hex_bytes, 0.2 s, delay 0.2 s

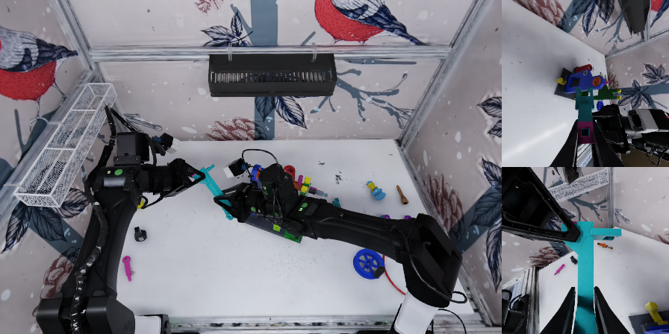R -81 633 434, -88 32 36, 45 28 85, 26. L -136 580 459, 66 57 49, 69 -71 -10, 16. Camera 876, 0 76 65, 100 0 0

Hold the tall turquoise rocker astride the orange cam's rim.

8007FD8078008008008F08057FF7FE8127F1809E2F
